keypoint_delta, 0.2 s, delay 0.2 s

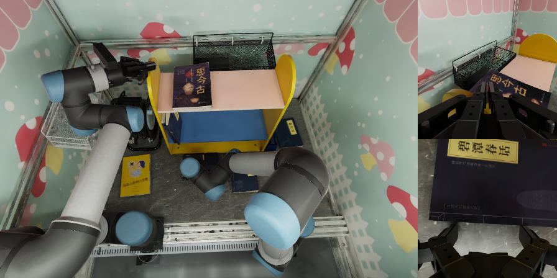R -41 1053 352, 8 98 19, 99 -10 11, 85. L -190 521 561, 75 29 60, 62 1 -78, 4. Camera 1075, 1 88 48, 100 -1 0

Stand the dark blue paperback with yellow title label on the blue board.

R491502483510491556519476542 L500505503497503502503504494
